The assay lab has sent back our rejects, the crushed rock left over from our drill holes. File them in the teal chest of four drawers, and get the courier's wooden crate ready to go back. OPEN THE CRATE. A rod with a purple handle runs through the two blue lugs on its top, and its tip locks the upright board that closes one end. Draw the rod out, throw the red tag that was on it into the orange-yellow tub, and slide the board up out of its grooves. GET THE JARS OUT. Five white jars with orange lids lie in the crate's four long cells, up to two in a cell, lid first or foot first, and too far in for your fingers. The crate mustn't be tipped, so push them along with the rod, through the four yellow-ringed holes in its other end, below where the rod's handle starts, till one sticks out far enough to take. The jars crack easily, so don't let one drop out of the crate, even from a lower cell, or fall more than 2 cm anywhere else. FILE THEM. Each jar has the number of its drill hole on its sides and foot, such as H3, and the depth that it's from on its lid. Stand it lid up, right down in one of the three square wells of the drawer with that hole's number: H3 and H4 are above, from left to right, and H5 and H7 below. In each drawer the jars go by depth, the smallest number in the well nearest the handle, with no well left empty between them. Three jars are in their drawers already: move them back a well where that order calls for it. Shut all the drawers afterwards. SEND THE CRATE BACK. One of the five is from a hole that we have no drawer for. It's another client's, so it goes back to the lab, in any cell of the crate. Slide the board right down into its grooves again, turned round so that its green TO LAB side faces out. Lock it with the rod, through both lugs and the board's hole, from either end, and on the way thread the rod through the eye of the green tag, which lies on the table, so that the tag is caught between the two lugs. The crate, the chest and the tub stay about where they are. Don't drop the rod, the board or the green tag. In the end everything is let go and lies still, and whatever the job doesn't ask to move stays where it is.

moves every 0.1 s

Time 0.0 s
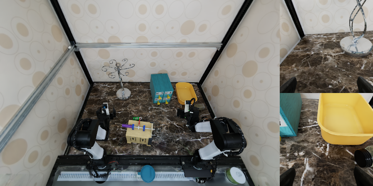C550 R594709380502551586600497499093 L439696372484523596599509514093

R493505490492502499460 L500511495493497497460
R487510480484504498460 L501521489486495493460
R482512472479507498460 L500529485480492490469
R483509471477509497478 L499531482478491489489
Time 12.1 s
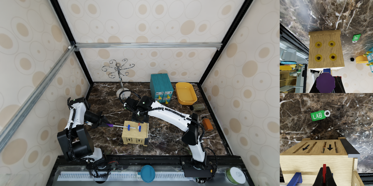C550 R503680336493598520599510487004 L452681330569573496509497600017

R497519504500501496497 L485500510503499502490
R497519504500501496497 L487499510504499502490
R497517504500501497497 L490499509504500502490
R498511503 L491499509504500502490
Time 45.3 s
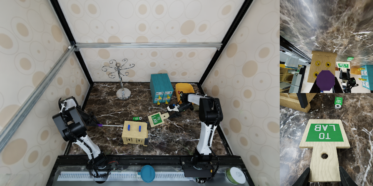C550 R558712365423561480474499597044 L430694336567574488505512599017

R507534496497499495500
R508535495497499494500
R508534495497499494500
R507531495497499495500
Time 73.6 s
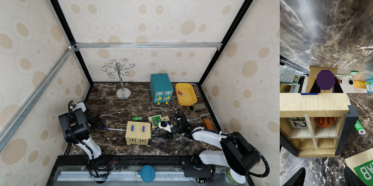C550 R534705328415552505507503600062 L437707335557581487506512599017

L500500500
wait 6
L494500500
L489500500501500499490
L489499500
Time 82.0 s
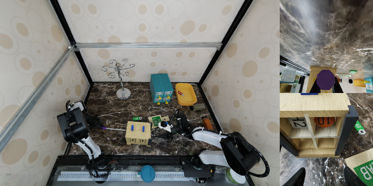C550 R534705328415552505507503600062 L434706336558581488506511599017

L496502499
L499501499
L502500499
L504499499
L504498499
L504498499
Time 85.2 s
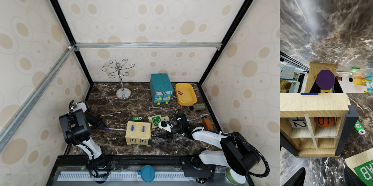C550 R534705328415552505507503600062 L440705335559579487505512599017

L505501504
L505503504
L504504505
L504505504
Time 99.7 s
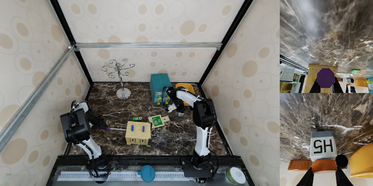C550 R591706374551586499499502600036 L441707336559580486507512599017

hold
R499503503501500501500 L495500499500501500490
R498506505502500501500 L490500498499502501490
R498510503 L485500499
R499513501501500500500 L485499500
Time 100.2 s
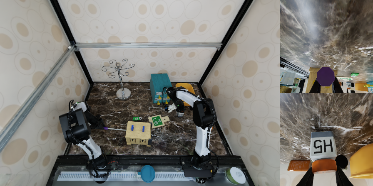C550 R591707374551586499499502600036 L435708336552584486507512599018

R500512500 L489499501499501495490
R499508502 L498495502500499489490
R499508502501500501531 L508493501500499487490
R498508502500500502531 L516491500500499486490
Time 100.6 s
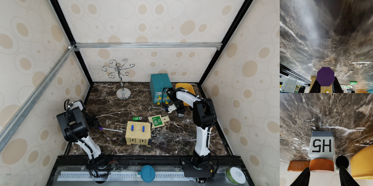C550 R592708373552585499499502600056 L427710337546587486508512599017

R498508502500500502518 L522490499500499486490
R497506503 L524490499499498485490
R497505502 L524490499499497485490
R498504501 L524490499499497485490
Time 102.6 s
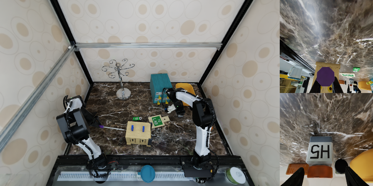C550 R591710374550586499499501600065 L432698335552583482511515598017

L514491504503495493490
L514491504503495493490
L514491504503495493490
L512492503503495494490
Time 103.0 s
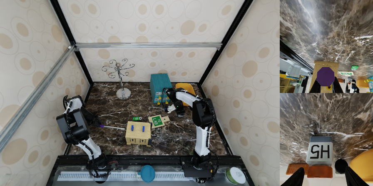C550 R591710374550586499499501600065 L433696336554583484509513599017

L510494502502497495490
L508497500500498496490
L505499500499499497490
L503499499
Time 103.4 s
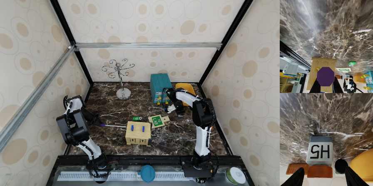C550 R591710374550586499499501600065 L435695337557581487507511599017

hold
hold
hold
hold
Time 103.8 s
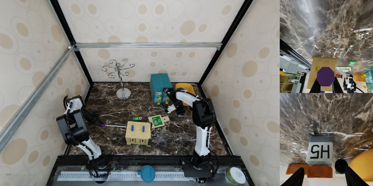C550 R591710374550586499499502600065 L435695336558580487507511599017

hold
hold
L499502500
L499502500
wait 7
R497486494498500499500 L498499500501501503490
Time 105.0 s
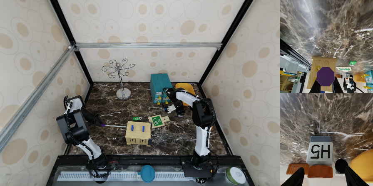C550 R591710374551586499499502600065 L435695336558580486507512599017

R493473488496500498500 L498498500501501506490
R492467487495501498500 L498497500501501506490
R485460494499501502500 L498497501501501505490
R481457499502502505500 L497496501502500504490
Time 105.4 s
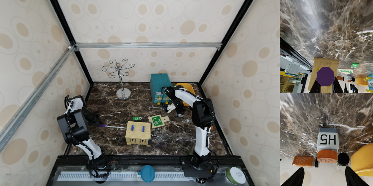C550 R588702372552586496498506600065 L435696335555582483509514599017

R485466499503502505500 L497496502503500504490
R478478495504502513500 L501496502503499503490
R472490490503502519500 L504497503504499502490
R465490486505503526500 L506498503504499501490
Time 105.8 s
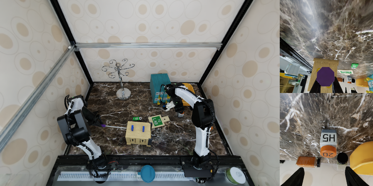C550 R583698370543590494499507600065 L436695336554583484509513599017

R460487486508502530500 L508500504504498500490
R458485485509502533500 L510498503503498500490
R457485485510502534500 L513496502502499499490
R456485484509503535500 L510495502
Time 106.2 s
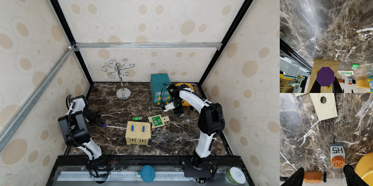C550 R576697364523597496501504600065 L437695336553584484509513599017

R456485484508503535500 L508496502502498498490
R456484484508503536500 L508497502501498498490
R457483485508503536500 L508497502501498498490
R457481485508503537500 L508497502501498497490
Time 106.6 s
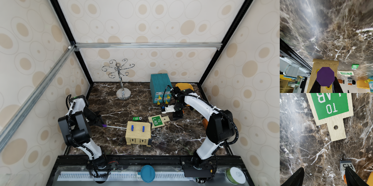C550 R566696354491600497503503600065 L437695336552584484509513599017

R457479486509503537500 L508497502502498497490
R457477486508503537500 L508497501502498497490
R458476487508503537500 L508497501501498497490
R459474488508502537500 L507497501501498497490
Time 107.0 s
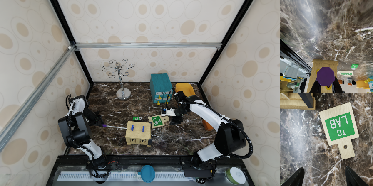C550 R557695345464593499504503600065 L437695336551585486509512599017

R460474487508502537500 L507498502500498496490
R461472488508501537500 L507498502500498496490
R461470487508500537500 L507498501500499496490
R462468487508499536500 L507498501500498496490
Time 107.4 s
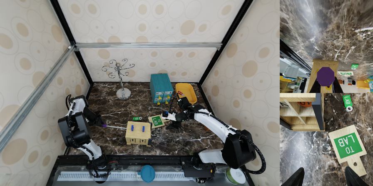C550 R549693337440580501507504600065 L437695336551585486509512599017

R463466487508498536500 L507498501500498496490
R465464490510498536500 L507498501500499496490
R467463491512498535500 L507498501500499496490
R471473494509499527500 L507498501500498496490
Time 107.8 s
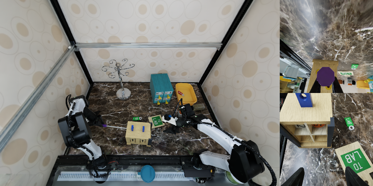C550 R542692331422562504508503600065 L437695336551585486508512599017

R476480498507499519500 L507498501500499496490
R479486501505499513500 L507498501500498496490
R484489502504500510500 L507498501500498496490
R486491501504499508500 L507498501500498496490
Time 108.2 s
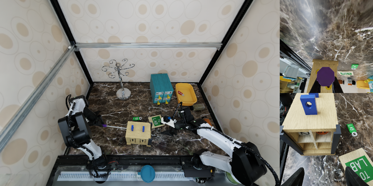C550 R538693329418556504508505600065 L437695336551585486508512599017

R488492502504500507500 L507498501500499496490
R489492503504500507500 L507498501500499496490
R490494503504500506500 L507498501500499496490
R491494504504500505500 L507498501500498496490
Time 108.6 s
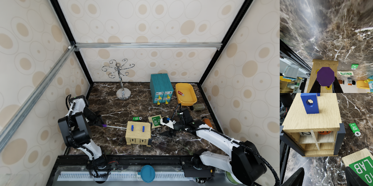C550 R537695328417556503508507599065 L437695336551585486508512599017

R491493504505500505500 L507498501500498496490
R492491505505500505500 L507498501500498496490
R493489505506500505500 L507498501500499496490
R493488506506500505500 L507498501500499496490
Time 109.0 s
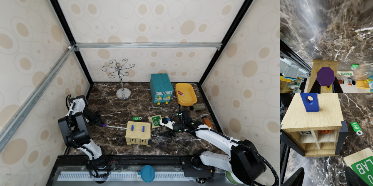C550 R537696327417556502508508599065 L437695336551585486508512599017

R493487506506500505500 L507498501500498496490
R494487506506500506500 L507498501500499496490
R494488505506500505500 L507498501500499496490
R494488504505499505500 L507498501500499496490
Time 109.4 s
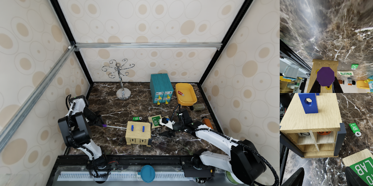C550 R536696328416555504509507599065 L437695336551585486508512599017

R495489503505499504500 L507498501500498496490
R497491503504499503500 L507498501500498496490
R498493501502499503500 L507498501500498496490
R499496500 L507498501500499496490
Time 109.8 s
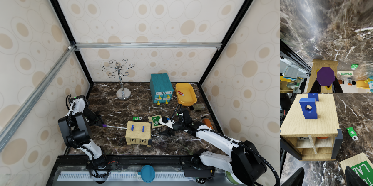C550 R535694329415552506508503600065 L437695336551585486508512599017

R499498499 L507498501500499496490
L507498501500499496490
L507498501500498496490
L507498501500499496490
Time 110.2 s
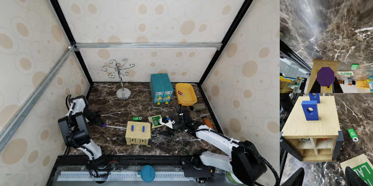C550 R535693329414552505508503600065 L437695336551585486508512599017

L507498501500499496490
L507498501500499496490
L500501500500499497490
L493503499
L488504498499500498490
L485505498
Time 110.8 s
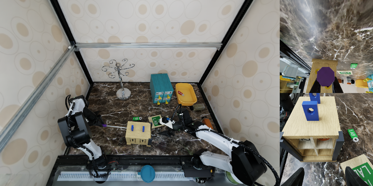C550 R535693329414551505507503600065 L437695336552584486507512599017

L482505498
L480504500500502500490
L483502501
L487501500501502502490
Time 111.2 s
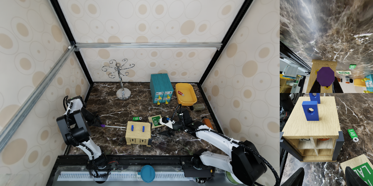C550 R535693329414551505507503600065 L434696336554583487506512599017

L494496499500503501490
L499491499499502501490
L501491499
L502492500501502501490
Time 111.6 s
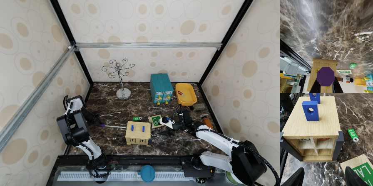C550 R535693329414551505507503600065 L435695336555583486507513599017

L502494501
L499495500
L497496500
L495497499
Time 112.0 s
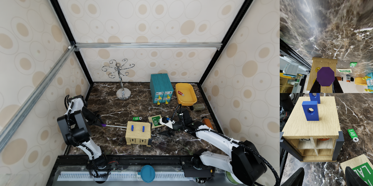C550 R535693329414551505507503600065 L436695336555582486508512599017

L495497499
L495497499
L495497499
L495497499
L495497499
L496498500
L497499500
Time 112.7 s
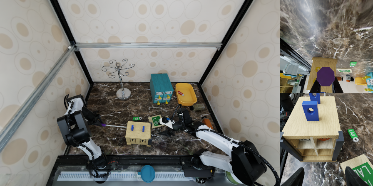C550 R535693329414551505507503600065 L436694336554583486508512599017

L497500499
L498501499
hold
hold
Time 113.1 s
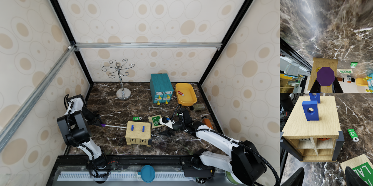C550 R535693329414551505507503600065 L435694336553583485509512599017

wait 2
L502501501500499499490
L505503501
L507504501
L509505500501498498490
L511506500501498498490
L513507502501497498490
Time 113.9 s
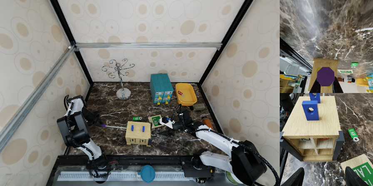C550 R535693329414551504507504600065 L436694335553584486508511599017

L512503504500498499490
L512500504
L509500503
L508500503
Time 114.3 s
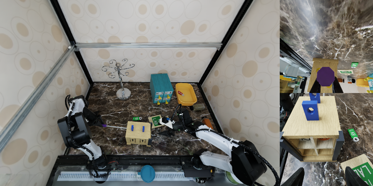C550 R535693329414551504507504600065 L437694335552584486509511599017

L508501503
L508501503
L508501503
L508501503
L508501503
L507501502
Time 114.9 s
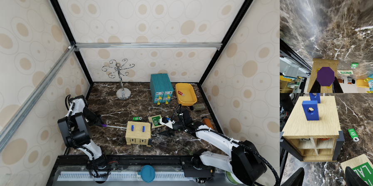C550 R535693329414551504507504600065 L437694335552585486508511599017

L507501502
L508501502
L501502500499499498490
L494503498
L489503498498500498490
L486503497
L483502497498501499490
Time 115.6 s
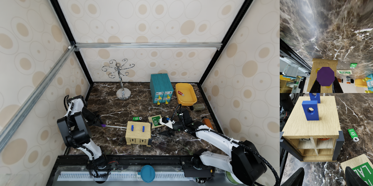C550 R535693329414551504507504600065 L435694335553584487507511599017

L483502497
L487502497498503501490
L491503496497503501490
L494504496497503500490
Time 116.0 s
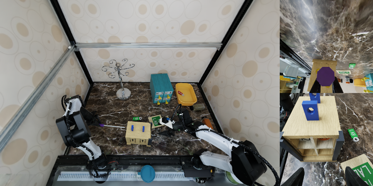C550 R535693329414551504507504600065 L433694336552584488506511599017

L497502496497502500490
L500501498497502499490
L502500498496502499490
L504500500498501499490
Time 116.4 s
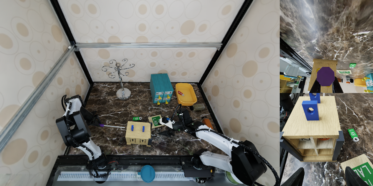C550 R535693329414551504507504600065 L433693335553584487507511599017

L505502501
L506502501500500498490
L504503501
L502503500
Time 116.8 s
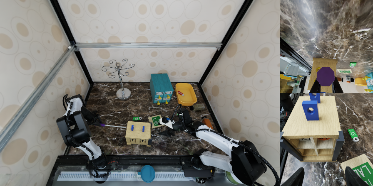C550 R535693329414551504507504600066 L434693336553584487508511599017

L501503500
L501503499
L501504499
L501504499
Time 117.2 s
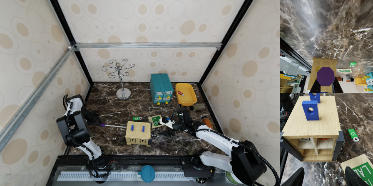C550 R535693329414551504507504600066 L435693336554583487507511599017

L500503500
hold
hold
hold
